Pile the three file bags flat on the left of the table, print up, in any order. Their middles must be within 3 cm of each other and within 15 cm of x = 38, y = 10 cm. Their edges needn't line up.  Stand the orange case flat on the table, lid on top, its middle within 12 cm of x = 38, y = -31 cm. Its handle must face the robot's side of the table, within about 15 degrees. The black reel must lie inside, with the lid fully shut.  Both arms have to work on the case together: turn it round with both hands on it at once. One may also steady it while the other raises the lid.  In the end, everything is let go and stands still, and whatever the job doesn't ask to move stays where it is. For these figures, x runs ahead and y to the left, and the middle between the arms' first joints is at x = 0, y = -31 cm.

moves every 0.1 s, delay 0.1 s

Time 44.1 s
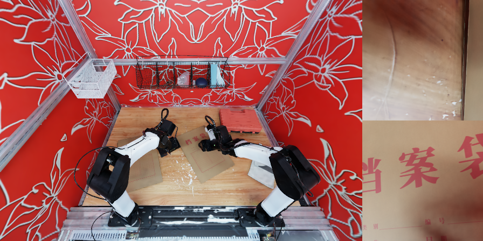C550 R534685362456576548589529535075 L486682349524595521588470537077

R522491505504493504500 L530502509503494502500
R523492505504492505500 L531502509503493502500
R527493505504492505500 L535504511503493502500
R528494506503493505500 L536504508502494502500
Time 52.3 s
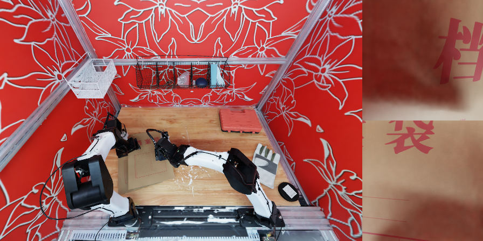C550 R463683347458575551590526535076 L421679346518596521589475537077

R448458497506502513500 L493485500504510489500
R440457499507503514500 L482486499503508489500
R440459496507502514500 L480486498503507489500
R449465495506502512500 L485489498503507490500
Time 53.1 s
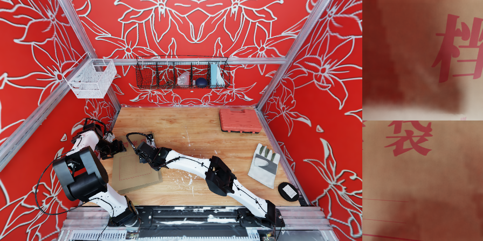C550 R445686346460575552591526532076 L404681344520596518591475532077

R482498504505501511500 L515519504504504491500
R485496508506502510500 L509513505505502494500
R488492512506503509500 L504506507506501496500
R496491515505503508500 L496497506506501497500
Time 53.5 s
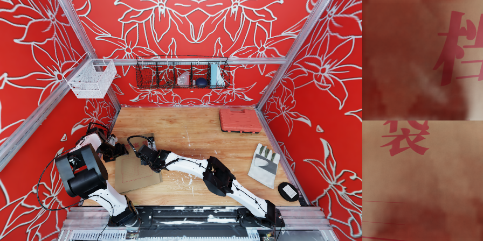C550 R446690346461575554592525531076 L406688343522596517591474532077

R503492515504503507500 L491493504506501497500
R504492512503502506500 L492492502505501497500
R507481513502502505500 L492479502505502497500
R510470514502502503500 L493467504505502497500
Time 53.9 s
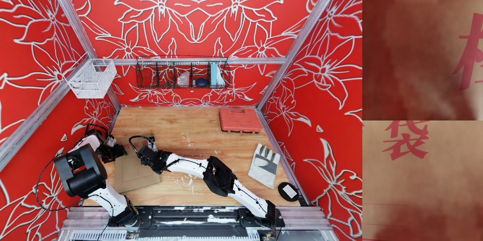C550 R446690346458572556591528531076 L403689342521596518591474532077

R509471514502502502500 L496468505504502496500
R508472513502502502500 L500474504504502496500
R505472511503502503500 L505483501503502495500
R502471510504502504500 L507486500503502495500
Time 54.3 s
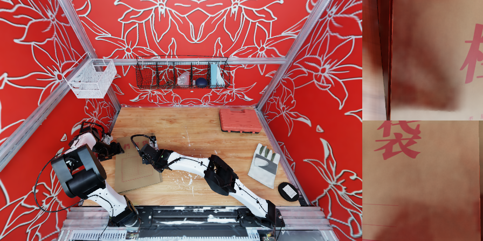C550 R449691347461575553592527530076 L400684343521596519591474531077

R497466510505502506500 L506486502504502496500
R493462509506501507500 L505486503504502496500
R493462509506501507500 L503487504504501497500
R493463509506501507500 L501489504504501499500
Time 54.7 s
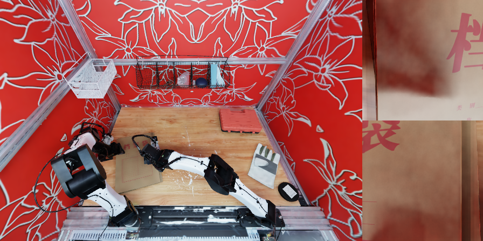C550 R450691347461575553592526530076 L401683343524595519591471530077

R494469509505501506500 L501492502
R495480507504501505500 L501495501
R497493505502501502500 L500497500
R499503502
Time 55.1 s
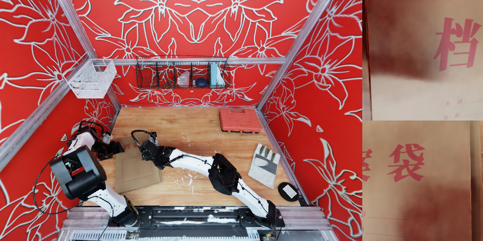C550 R448681350457570557590530530076 L402681344525594522591470529077

R500506500
R500508499
R501510498
R501510498
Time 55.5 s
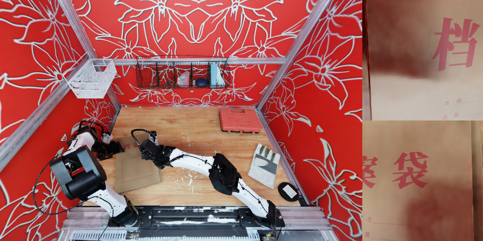C550 R448680350457570557590531530076 L402681344525594522591470528077

R501509498
R501509499
R501509499
R501509499
R514506506499501498521 L503491507499500501460
R527503514500502497521 L507482514499501501460
R538500520500503496511 L509473519498502502460
R530486518 L509480514498502502462
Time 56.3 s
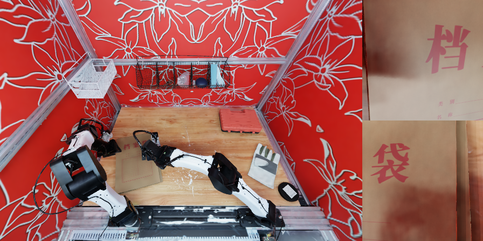C550 R455689352464575556593524528096 L402675348523594524592471526029

R524466520503502504500 L515493508494502502472
R523458518504501506500 L520504503491503502495
R529462519503501504500 L525504507491505504500
R520470513503500504500 L517504507494504504500
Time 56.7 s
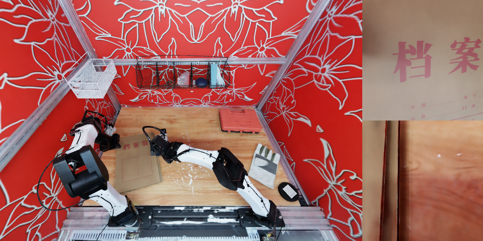C550 R465685359467574558594523524096 L409671351522595521594474521000

R523474516502500503500 L515506507494503504500
R527477515502500502500 L515508507493503505500
R532476516501500501500 L519507511492504506500
R523474513502500503500 L516508509493503505500
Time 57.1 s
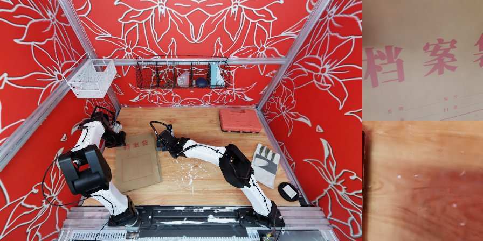C550 R475683365471575560596520521096 L415670354519597517597479515000

R523473515502500504500 L515508508493503505500
R525475514502500503500 L515509507493503505500
R532477516502500502500 L518508511493504506500
R523478512502499502500 L515508509494503505500
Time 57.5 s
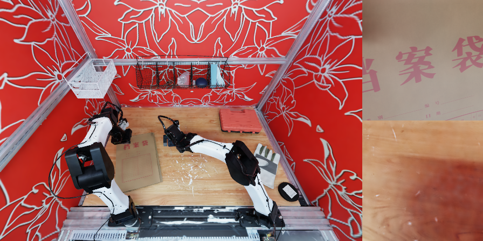C550 R484681371474575561597518518096 L421670358515598514598483509000

R525478514502500502500 L515508508493503505500
R525479514502500502500 L516509507492503506500
R532480516 L519508510492504507500
R524481512502499503500 L516509507493503506500
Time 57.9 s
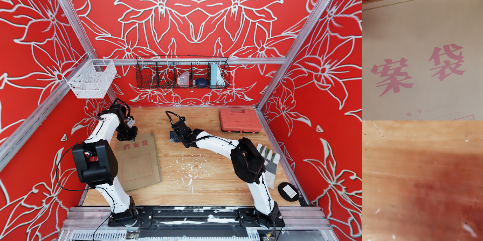C550 R494680376478576562598516515096 L427670361512599510599488504000

R525480514503500503500 L515509506493503506500
R525480515503500502500 L515509506493503507500
R530481516503500502500 L518509510493504508500
R521481511503499502500 L515509507493503506500
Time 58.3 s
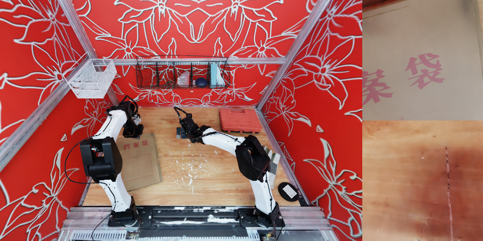C550 R504679382481576562598514512096 L434669364508599507600492498000

R525481513503499502500 L516509506493503506500
R526481515503499502500 L515509506492503507500
R531482517503499502500 L519509509492504508500
R523482513503499502500 L515510506493504507500
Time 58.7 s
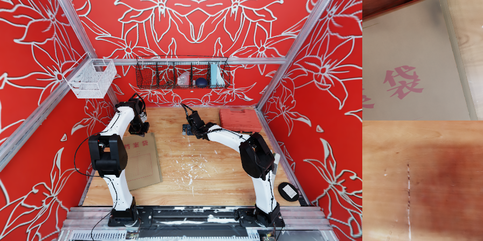C550 R514679388485576563599512510096 L440669368504600505600496492000

R524482513503500502500 L508511499493501505500
R524481514503499502500 L498511495494499504500
R529481516503499501500 L495511497495498504500
R521481512503499502500 L495511499496498504500
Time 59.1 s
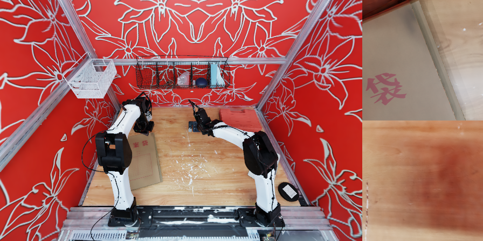C550 R524679393488576563599510507096 L444669368503600503599498488000

R524480515504500502500 L496511499496498503500
R524480516504499502500 L497509499497498503500
R528480519504499501500 L498506499498499502500
R520480516504499502500
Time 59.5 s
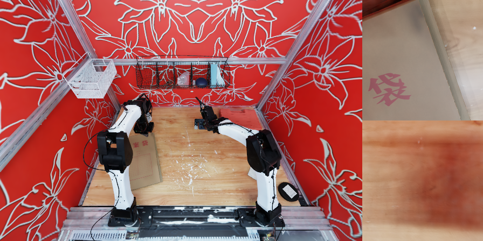C550 R535679398492577564600507504096 L443671368500600500600500490000

R522480518504499502500
R523483519503499501500
R528486521503499500500
R521490516
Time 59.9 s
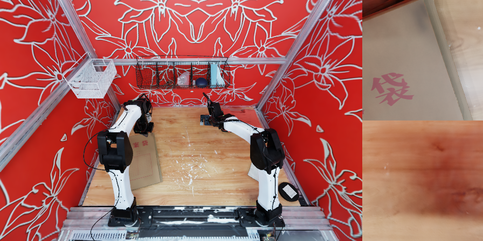C550 R544674405494574567600507501096 L442671368499600500600501491000

R523499514500500500500
R524504515498499499500
R529503519498500499500
R521501514
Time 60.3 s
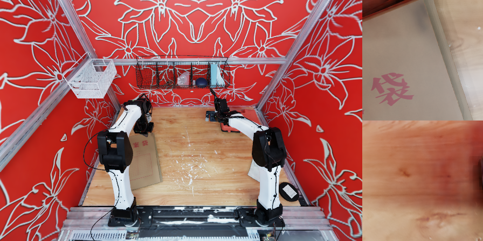C550 R554673411498573568600504498096 L442671368499600500600501491000

R525501513499500500500
R525501514499499499500
R526501517
R521502513499499500500
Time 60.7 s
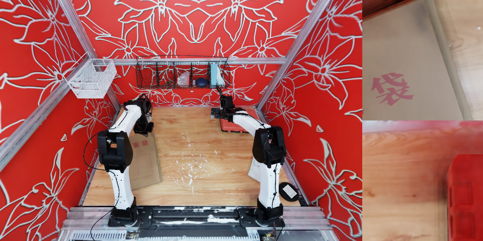C550 R564673417502573568600502495096 L442671368499600500600501491000

R519502510
R514502509499499500500
R511501509
R510502508
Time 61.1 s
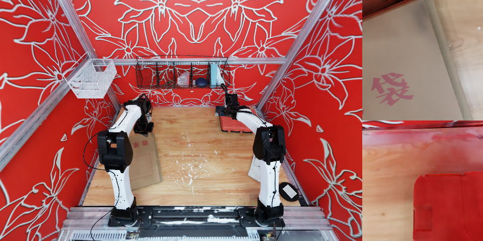C550 R571673421504573569600501493096 L442671368499600500600501491000

R509502506499498501500
R507502505
R505502504499498501500
R503502504
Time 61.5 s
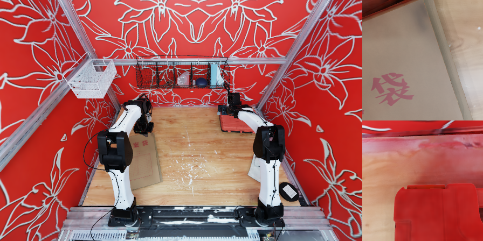C550 R575673423506573568600499493096 L442671368499600500600501491000

R503501504
R504502504499499501500
R502502502
R500502501
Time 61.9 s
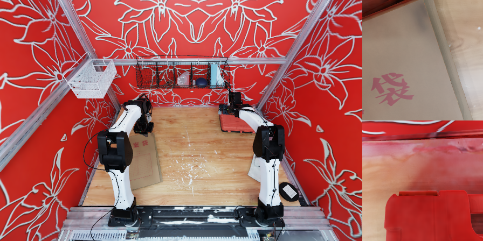C550 R577673424506573568600499492096 L442671368499600500600501491000

R499502500
R498502500
R498501500
R498501500
R498501500
hold
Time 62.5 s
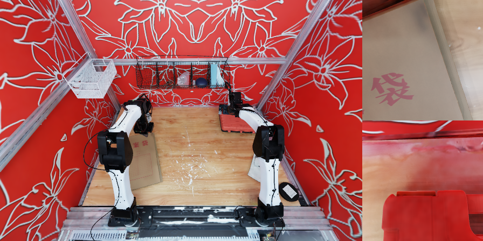C550 R577673424506573568600499493096 L442671368499600500600501491000

R502504511
R505506522
R507511527
R507516521
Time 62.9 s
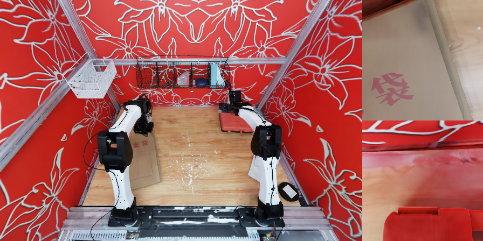C550 R578674431504572570600500493096 L442671368499600500600501491000

R504516512497499500500
R501515505497499500500
R499513502
R499512501
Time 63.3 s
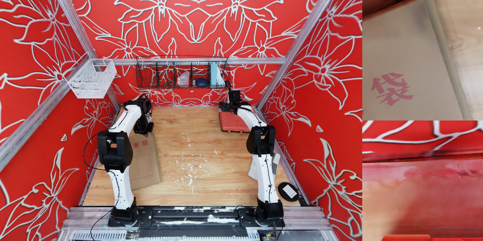C550 R580679434505573568600500493096 L442671368499600500600501491000

R499507502
R499507502
R499505502
R499506503
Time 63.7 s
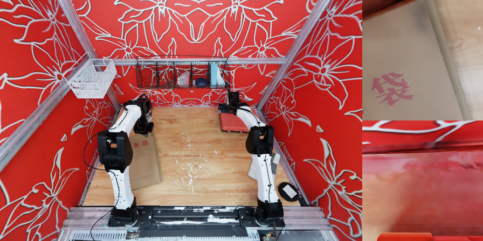C550 R580682434504574567600500494096 L442671368499600500600501491000

R500508503
R500510503
R500510502
R500509501
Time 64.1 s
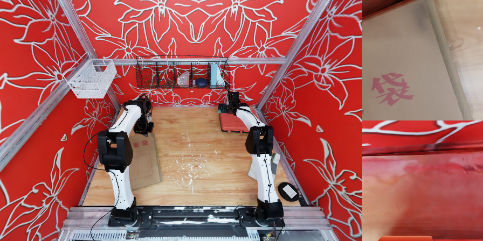C550 R580682435504574567600500494096 L442671368499600500600501491000

R500509500500500500471
R500508500500500500471
R500508500500500500485
R501508500500500499494
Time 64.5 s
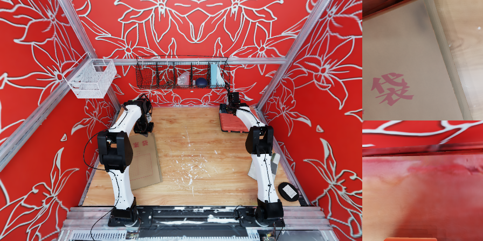C550 R579682435503574568600501495075 L442671368499600499600501491000

R501508500500500499493
R501508499500500499493
R501508498
R501508498
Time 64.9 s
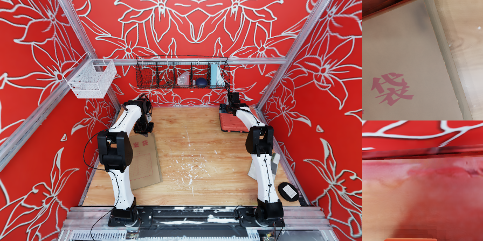C550 R579682436503572569600501494075 L442672368499600499600501491000

R501508498
R501508498
R501508498
R501508498
R501508498
R501508498
R501508498
R501508498
R501508498
R501508498
R501508498
R501504498
R501500498
R492497497
R484495496498499499490
R470495493498497499490
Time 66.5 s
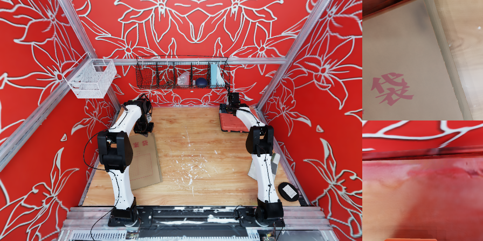C550 R579682436503572569600501494075 L442672368499600499600501491000

R459495491498497499504
R452495489498496499500
R439496485498495499490
R430495482498493500504
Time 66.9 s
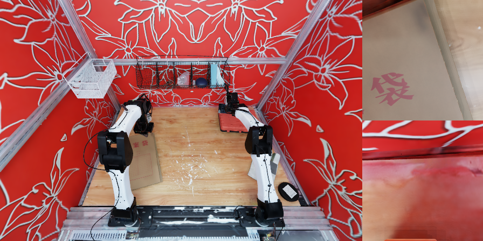C550 R575683436505572569600500493074 L442672368499600499600501491000

R428495479497492500500
R426495474496491500500
R500500500500500500500
R500500500500500500500
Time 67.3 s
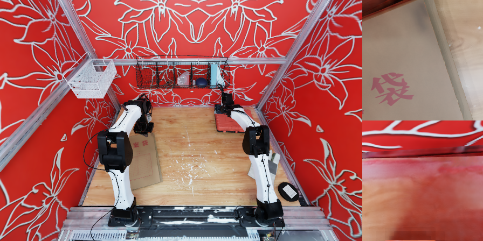C550 R569683435505570571600499493075 L442672368499600499600501491000

hold
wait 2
R496499498497498500500
R494499496494498501500
R492499493495497501500
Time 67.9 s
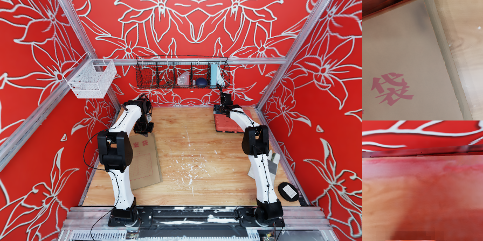C550 R569683435505572570600499493075 L442672368499600499600501491000

R489498490496497501500
R485498485497496500500
R483498481497496500500
R478497475496496500500
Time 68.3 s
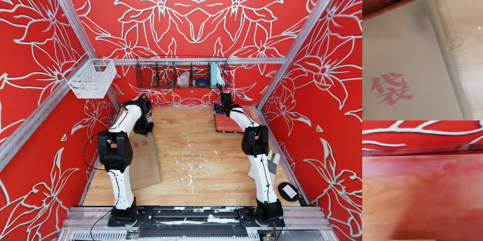C550 R569683435505571571600499494075 L442672368499600499600501491000

R472497469495495500500
R464497462494495500500
R457496457494494501500
R451495454494493501500
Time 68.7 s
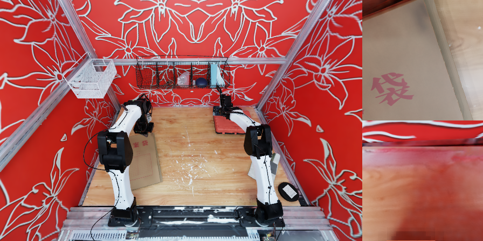C550 R565683429503570571600499497075 L442672368499600499600501491000

R448496452494493501500
R456496461495495501500
R457496461495495501500
R456496460496495501500
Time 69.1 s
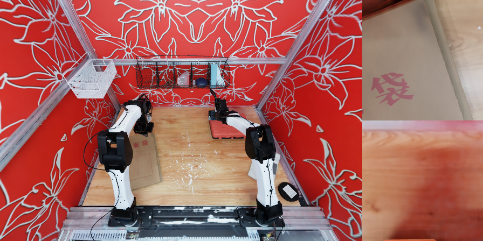C550 R555683420500571570600498501075 L442672368499600499600501491000

R463495464496495501500
R459495460496495501500
R455495458496494501490
R461495463496495501490
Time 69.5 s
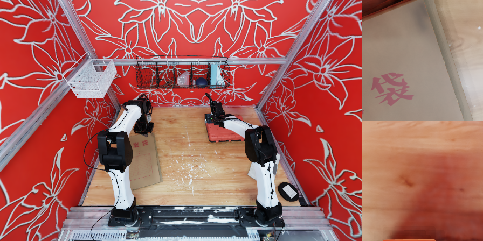C550 R547683413498571570600498505075 L442672368499600499600501491000

R458495460495495502504
R456495458496495502500
R463495462496495502500
R460495460496495502490
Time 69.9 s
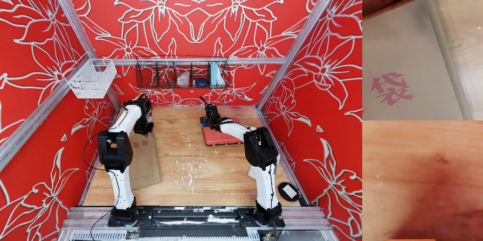C550 R539683406496571570600497509075 L442672368499600499600501491000

R457495458496495502490
R464495463496496502504
R460495459496495502500
R457494457496495502490
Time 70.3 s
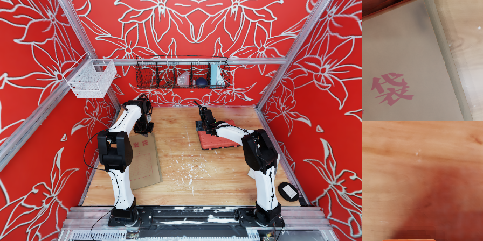C550 R530683399494571570599497512075 L442672368499600499600501491000

R464494461496496502490
R461495459496495502504
R460494457496495502500
R467494462496496502490
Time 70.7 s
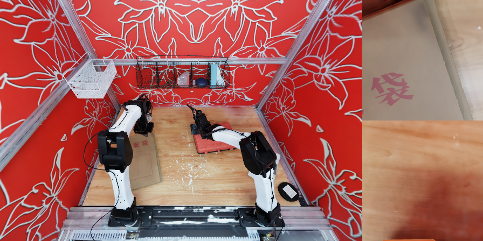C550 R521683392491571570599497516075 L442672368499600499600501491000

R463494459496495502490
R461494457496495502504
R467494461496496502500
R463494458496495502490
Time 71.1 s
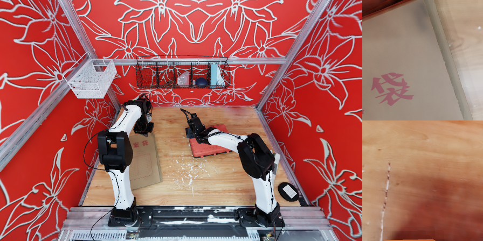C550 R513683386489571569598497519075 L442672368499600499600501491000

R461494456496495502490
R468494461496496502504
R465494459496496502500
R462494457496495502500
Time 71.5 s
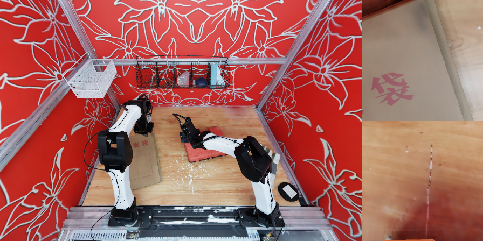C550 R504683378487571569597497522075 L442672368499600499600501491000

R468494463496496502490
R464494461496496502490
R461493460496495502504
R464494464497496502500
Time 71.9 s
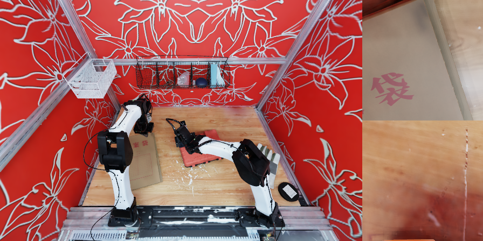C550 R496683370484573567596497526075 L442672368499600499600501491000

R467495468498496502490
R476499477498498502522
R484502485498499502523
R490500490498500502516
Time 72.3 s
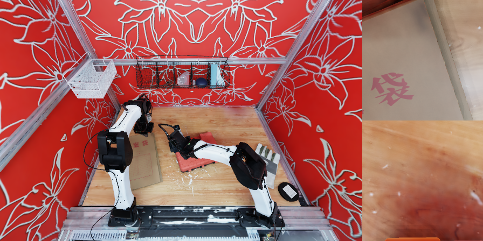C550 R488683364481573566595497531096 L442672368499600499600501491000

R497499493498502502500
R499485489494502501500
R501474486492502500500
R502467484490502499500
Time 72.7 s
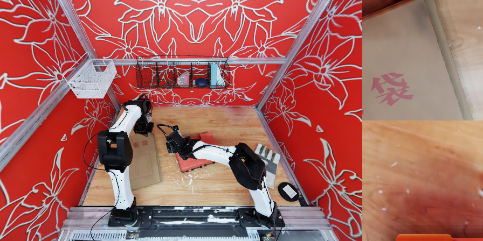C550 R488682363482575563595497531096 L442672368499600499600501491000

R508469483491501500460
R513473482492500500460
R517477482493500500460
R516475484495500501460
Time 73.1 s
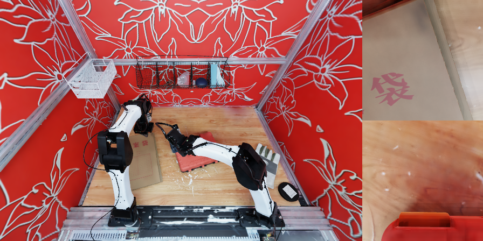C550 R490680359484581556594497533047 L442672368499600499600501491000

R515474488496501501460
R515476491497501501472
R514477492498501502489
R513476491498501502500
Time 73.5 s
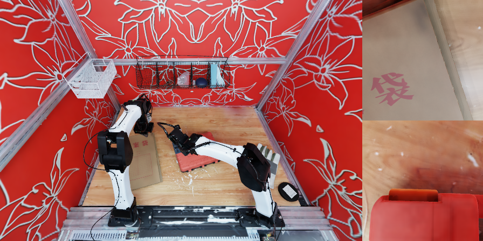C550 R493679357485584552594497533000 L442672368499600499600501491000

R512475491498500502500
R509475493
R507477494
R506478495
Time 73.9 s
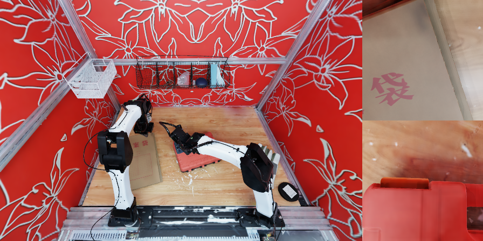C550 R495678355485586549594497534000 L442672368499600499600501491000

R505479496
R505478496501501502500
R505478497502502502500
R504480498502502502500
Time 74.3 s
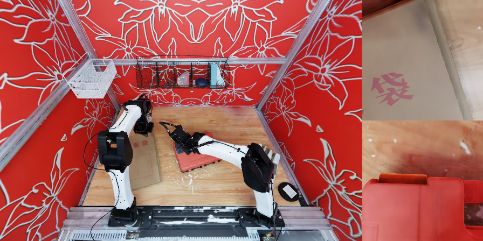C550 R496676355485586549594497534000 L442672368499600499600501491000

R502486499502502502500
R501495499
hold
R501503500
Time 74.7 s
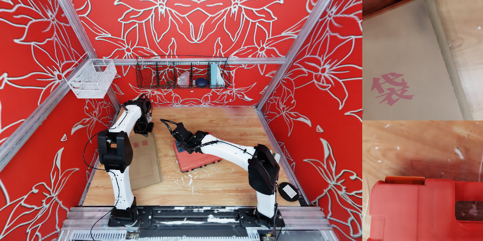C550 R496672354483585550594499533000 L442672368499600499600501491000

R500503501
R500503501
R500503500
R500503500
